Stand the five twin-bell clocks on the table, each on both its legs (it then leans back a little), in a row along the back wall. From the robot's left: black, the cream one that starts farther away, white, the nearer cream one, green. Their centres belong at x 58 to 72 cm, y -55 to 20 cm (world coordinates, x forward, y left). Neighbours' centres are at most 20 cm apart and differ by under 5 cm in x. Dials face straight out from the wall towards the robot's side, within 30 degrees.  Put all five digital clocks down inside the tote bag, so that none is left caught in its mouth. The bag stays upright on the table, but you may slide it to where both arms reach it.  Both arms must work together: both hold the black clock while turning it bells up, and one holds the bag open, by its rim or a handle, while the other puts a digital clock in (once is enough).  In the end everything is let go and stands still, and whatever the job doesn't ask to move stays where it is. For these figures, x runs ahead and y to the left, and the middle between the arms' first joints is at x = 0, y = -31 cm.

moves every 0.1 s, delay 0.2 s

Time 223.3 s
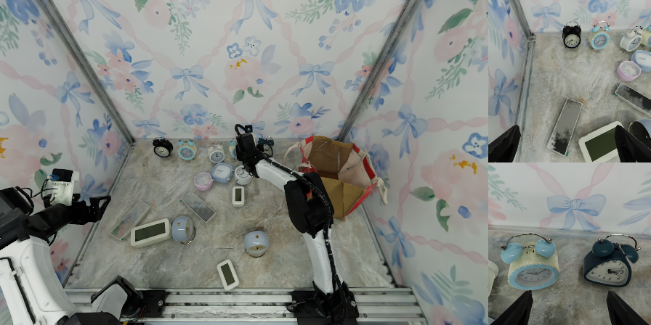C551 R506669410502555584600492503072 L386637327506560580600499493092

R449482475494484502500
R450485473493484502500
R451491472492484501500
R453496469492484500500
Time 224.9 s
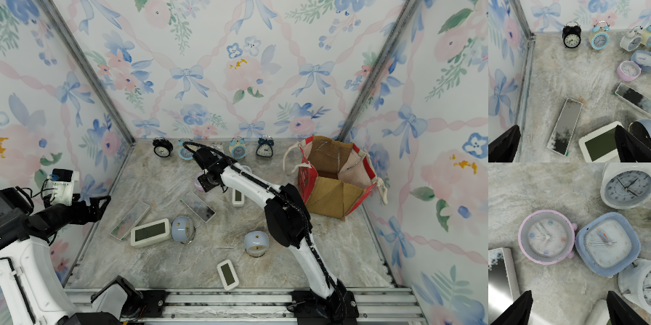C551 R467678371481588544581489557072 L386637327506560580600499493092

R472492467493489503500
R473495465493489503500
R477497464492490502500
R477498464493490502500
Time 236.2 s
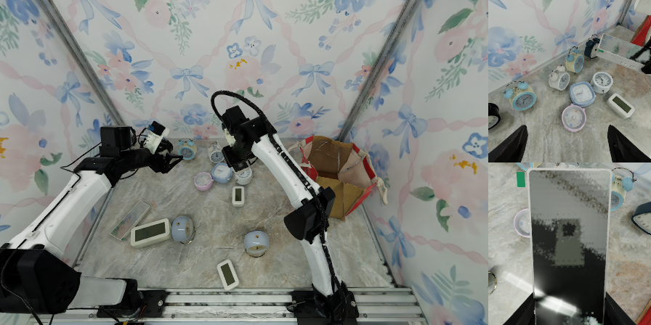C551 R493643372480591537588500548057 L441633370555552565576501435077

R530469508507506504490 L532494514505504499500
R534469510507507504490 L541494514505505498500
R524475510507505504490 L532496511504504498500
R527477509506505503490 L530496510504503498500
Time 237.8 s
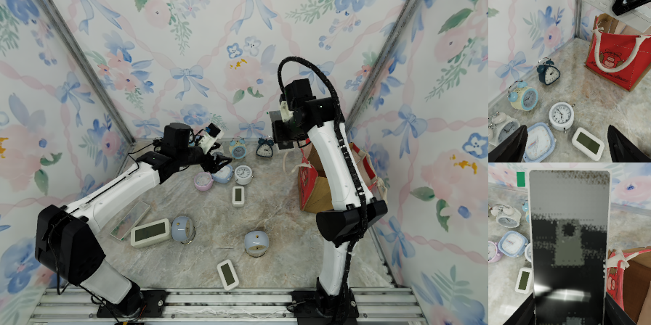C551 R535621380490583555598501517057 L485635370575545549555500416077

R529487499504506501490 L534497499503503496500
R535490498503507501490 L542497497504504496500
R527491499503505501490 L534498497503503497500
R527498496500505501490 L534498496503503497500
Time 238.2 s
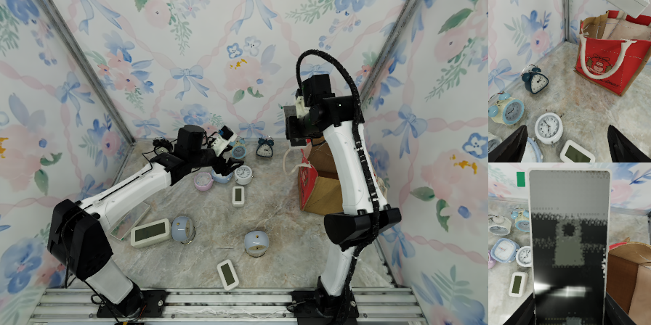C551 R546617379494581559600501509057 L496636367578544544549500413077

R527505494497505501490 L534497496503503496500
R532511492494507500490 L541497493504504496500
R525508495496505500490 L533499494503503496500
R525510493495505501490 L533500495503502497500
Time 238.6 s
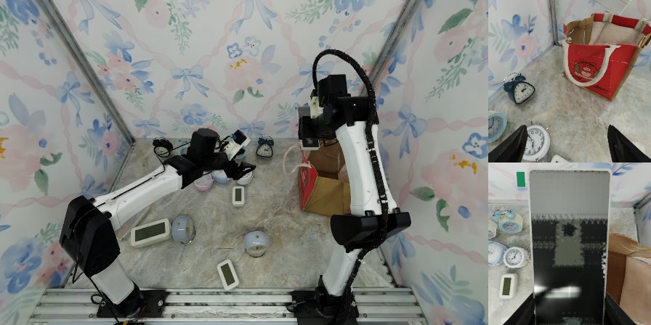C551 R556618378499583556600501501057 L506637364582542539544499410077

R526515491493506501490 L533500498502502496500
R530519488492507501490 L538501498503502496500
R525514490494506501490 L532502497502502497500
R521512490495505501490 L528503500502501497500
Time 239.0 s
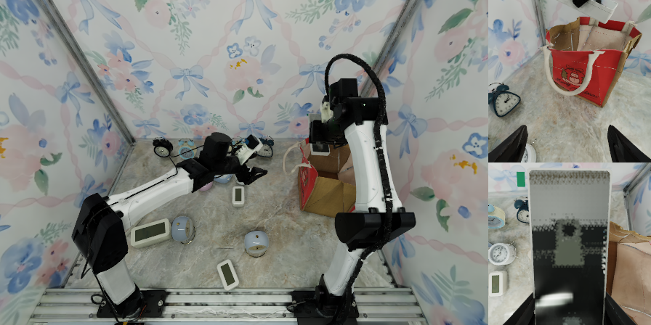C551 R566622375504587549600500492057 L517638360585540535539499408077

R516507491497503501490 L524501505502499497500
R516507491497503501490 L523500508503499497500
R514506491497503501490 L522501506502499498500
R512503493498502501490 L519501505502499498500
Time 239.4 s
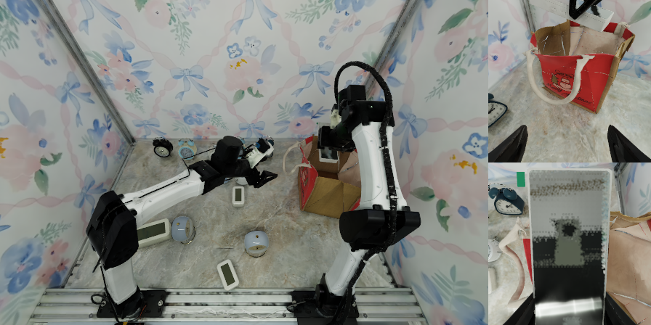C551 R574628371507591542599499485057 L525640358586539532535498406077

R508502494499501501490 L516500506502499498500
R506502495499501501490 L514501506502498498500
R506502495499501501490 L514502507502498498500
R506502496499501501490 L514502507
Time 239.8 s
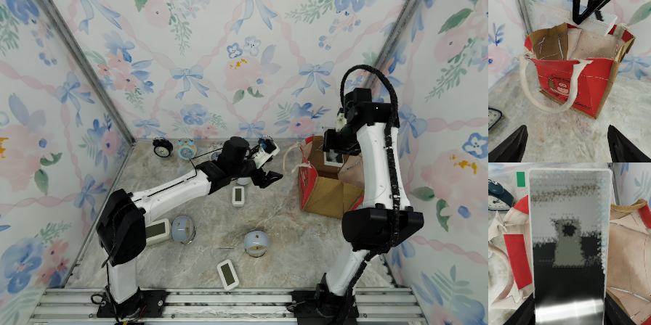C551 R578630369508592538598499481057 L529641358587538531535499406077

R506502496 L514502508
R505503496499501501490 L512501507
R502501497 L510501506
R500498499 L508500505
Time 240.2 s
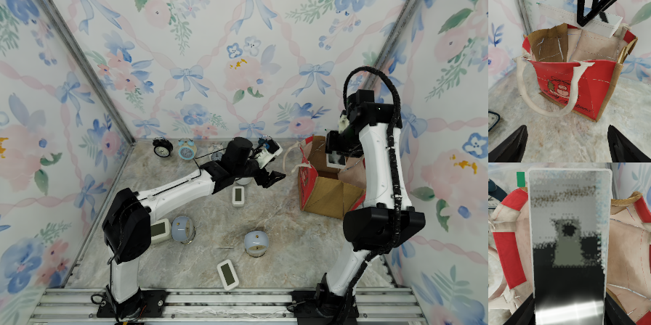C551 R580631368509593535598499479057 L531642359587538532535499406077

R500498500 L507499505
R500498500 L506499505
R500497500 L506499504
R500498500 L506500504
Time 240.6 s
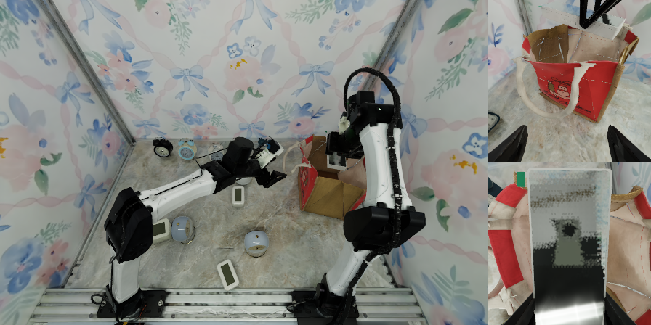C551 R581632367509594534598499479057 L532642359587538532535499406077

R499497501 L506500503
R499498501 L504500502
R499498502 L502499502
R500499502 L500498501
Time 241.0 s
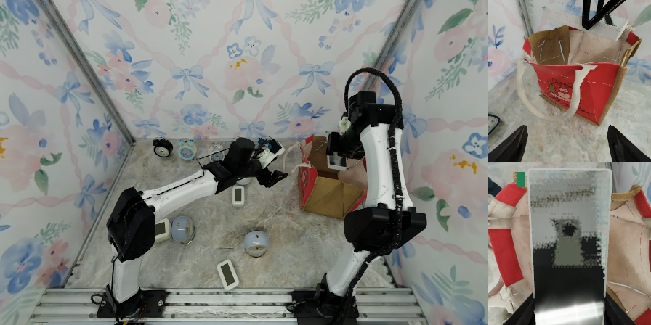C551 R581632367508594534598499479057 L533642360587537533536499407077

R500499502
hold
hold
hold
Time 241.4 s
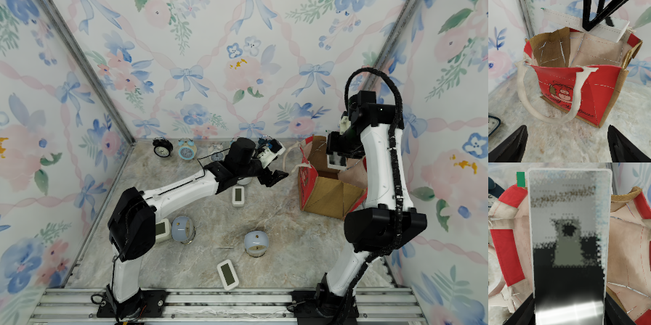C551 R580631367508593535598499479057 L534642360587536534536500407077

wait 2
L502501500
L505502499
L513505499
L520509498
L524512499
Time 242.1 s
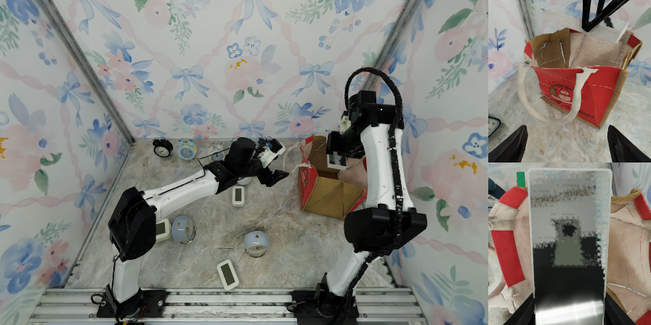C551 R580631367508593535598500479057 L534641361587536534536500407077

L522513500
L517510503
L513508505
L510506505
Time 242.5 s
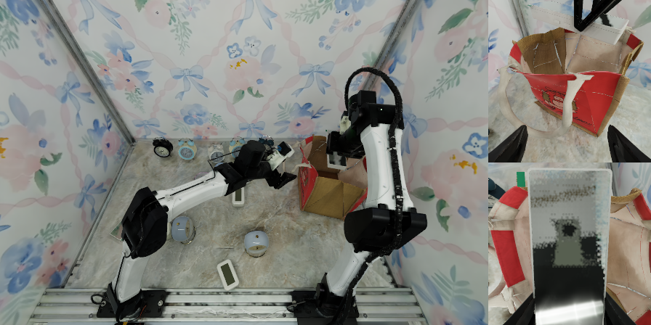C551 R580631367508593535598500479057 L542644360587536533535500406077

L509507504
L508509502
L507510501498500502500
L507511501498500503500
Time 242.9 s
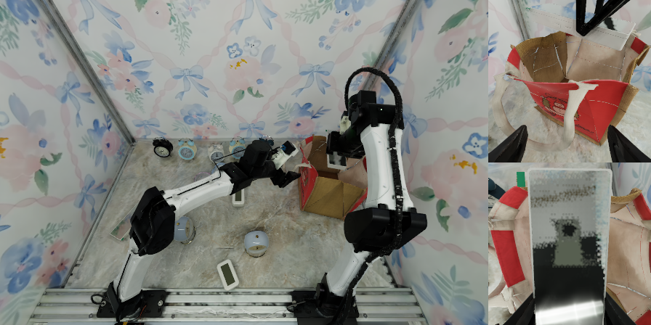C551 R580631367508593535598500479057 L546644362588534534536501407077

L507512501498500503500
L505512500497500503500
L502512499497500503500
L500511498497500503500
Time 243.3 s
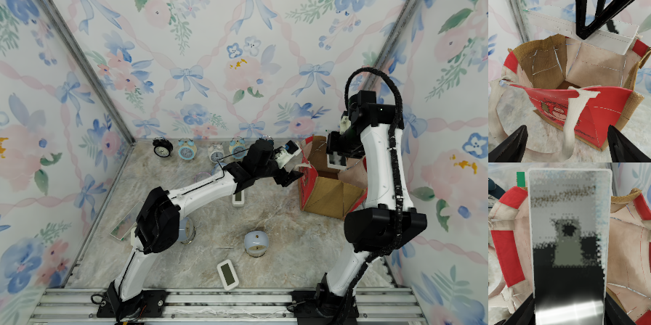C551 R580631367508593535598500479057 L548645363588534534536501407077

L499509499498500503460
L499509499498500503460
L499508499498500503460
L499508499498500502462
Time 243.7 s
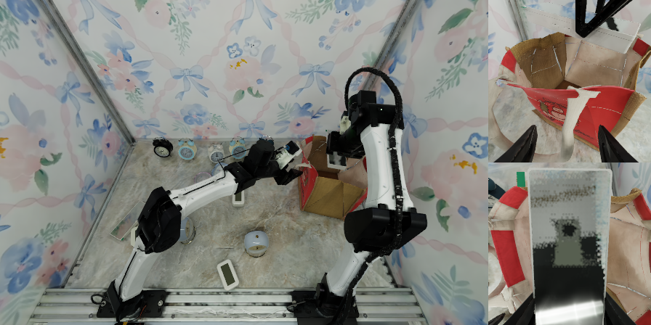C551 R580631367508593535598500479057 L549645363588534533535500406048

L499507499499500502472
L500505499499500501490
L500505499499500501490
L500505499499500501490
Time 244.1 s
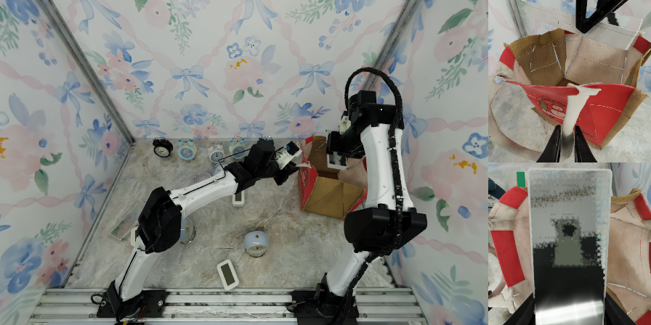C551 R580631367508593535598500479057 L549646363587536533536500407012

L500505499
L500505499
L500504499
L500504499
L500504499
L500504499
L500504499
L500504499
L500504499
L499504499
L500504499
L499504499
L499504500
L499504500
L499504500
L499504500
L499504500
L499503500
L499504500
L499504500
L499504500
L499503500
L499504500
L499503500
L499503500
R500505502499500501490 L499503500
R500510504497500501490 L499503500
R499524507493500502490 L499503500
R499537510489500502490 L499503500
R498551510486500503490 L499503500
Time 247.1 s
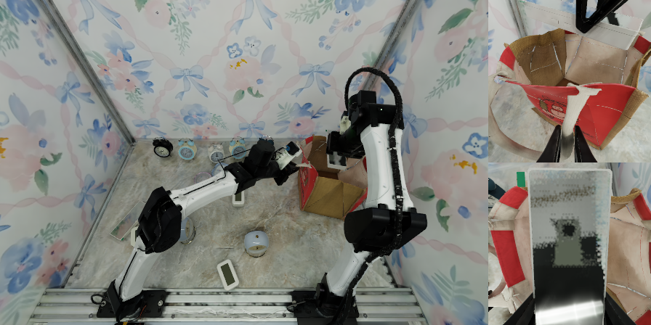C551 R581631367508593535598500479057 L549646363587535533536500407012

R497558507484500503490 L499503500
R497552504486500503490 L499503500
R496548505489500502490 L499503500
R496548504491500502490 L499503500
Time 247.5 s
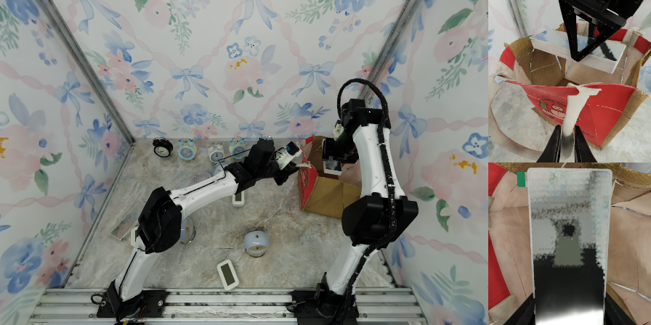C551 R581644368506597523598499479057 L549646363587535533536500407012

R495547503492500502490 L499503500
R494550504494500502490 L499503500
R494551505496500501490 L499502500
R494547505497500501490 L499502500
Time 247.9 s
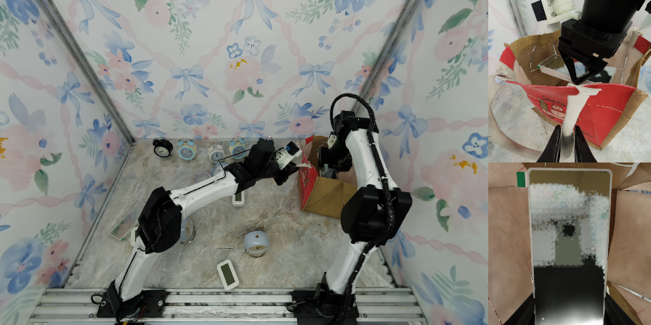C551 R581656368505599514598498479057 L549646363587535533536500407012

R495544506 L499502500
R496543509
R496540507
R496541506
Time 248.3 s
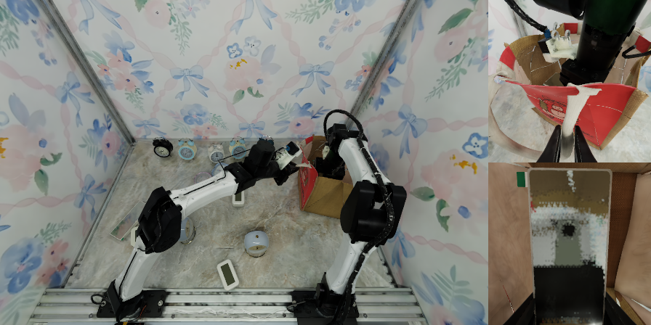C551 R580671367504599510598498480057 L549646363587535533536500407012

R496540507
R496539506
R496537505
R496533505
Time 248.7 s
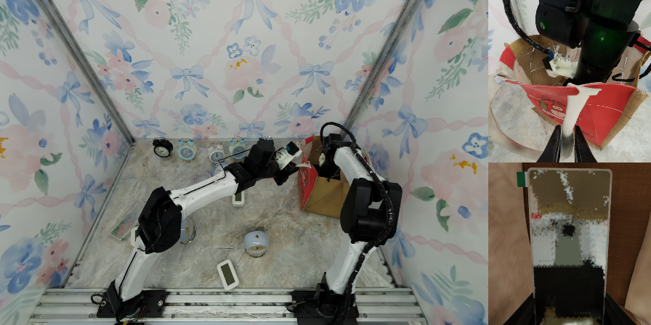C551 R580681367505599511598498480057 L549646363587535533536500407012

R495530503
R495527501
R495522500
R495520499
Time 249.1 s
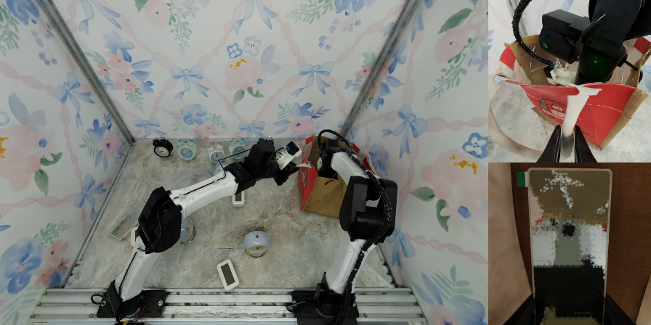C551 R580688368505599513598498480057 L549646363587535533536500407012

R495520499497500501490
R494522497496500501490
R494523496496500501490
R494522495496500501490
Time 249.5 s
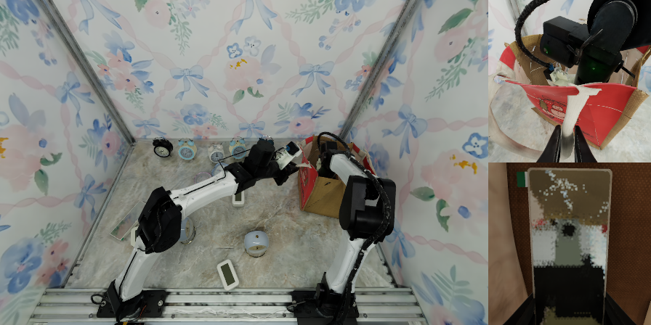C551 R580691369505599514598498479057 L549646363587535533536500407012

R495520496496500501490
R495517496496500501490
R495516496496500501490
R495515495495500501490
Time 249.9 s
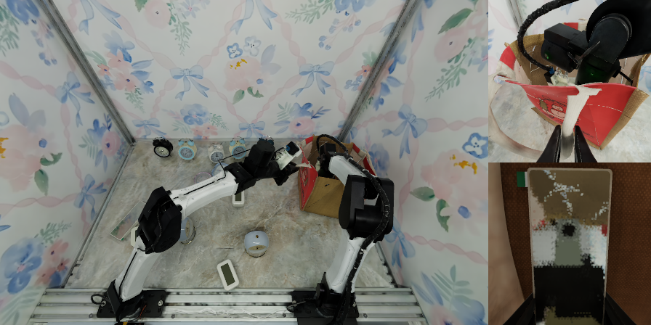C551 R580693369505599514598498480057 L549646363587536533536500407012

R495515494495500501490
R495515494495500501516
R495515494495500501516
R495514494495500501513
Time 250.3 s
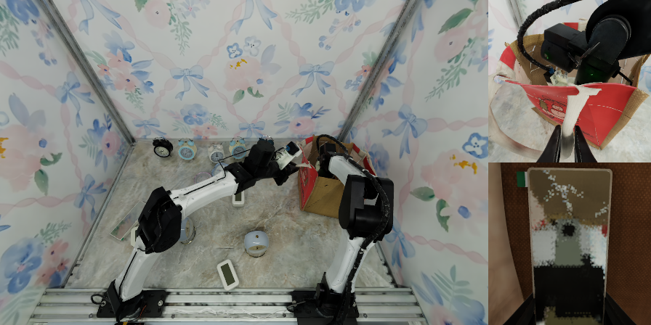C551 R580693370505599515598498479058 L549646363587536533536500407012

R494510495496500502500
R494505496
R494501497
R494500497
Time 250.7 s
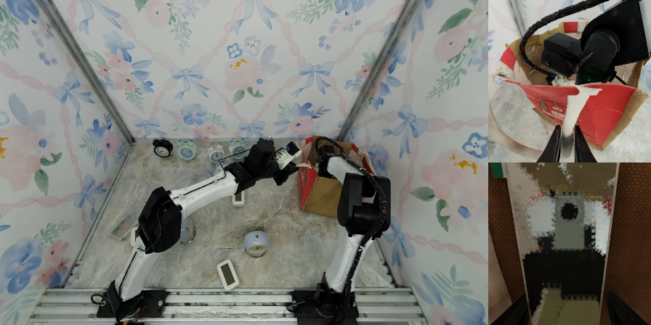C551 R581697369506599511598497479071 L549646363587536534536501407012

R494500497
R495500498
R496500499
R496500499
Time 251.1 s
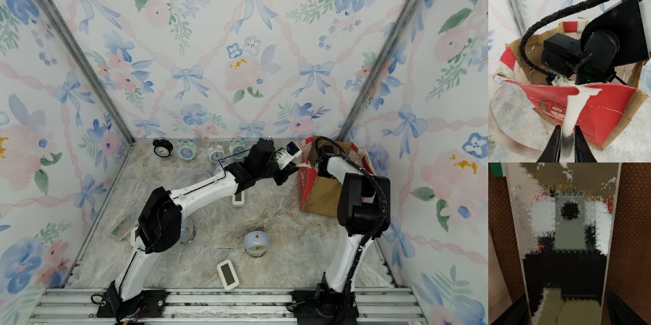C551 R580697369506599511598497479071 L549647363587536534536501407012

R497500499
R497500499
R497500499
R498500499
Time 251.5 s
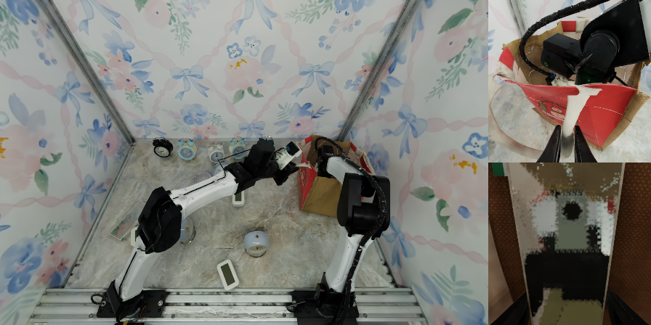C551 R580697369506599511598497479071 L548647363587536534536501407012

R498500499
hold
hold
hold
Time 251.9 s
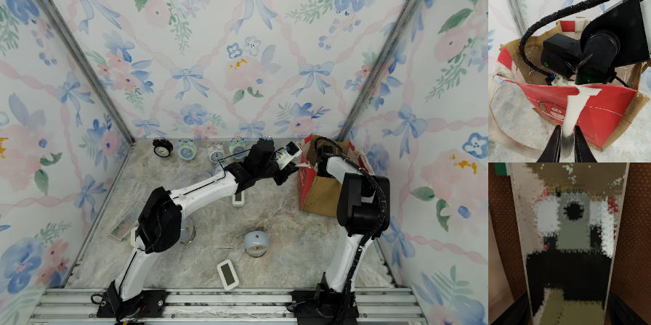C551 R580697369505599511598498479071 L548647363587536534536501407012

hold
hold
hold
R501493499
